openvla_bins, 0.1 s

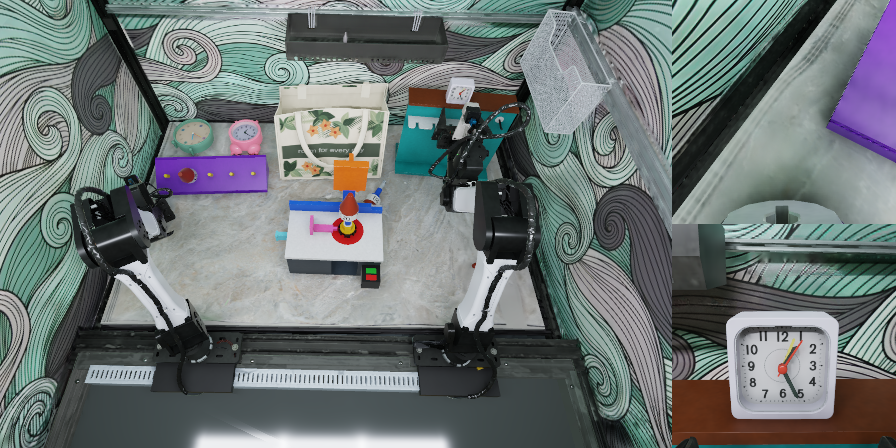R 320 -284 959, 11 -94 32, 99 10 -5, 81. L -528 -40 1070, -40 -23 89, 86 -44 27, 44. Camera 931, 1 -51 -86

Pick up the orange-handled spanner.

133 143 125 111 127 132 189 128 128 128 128 128 128 0
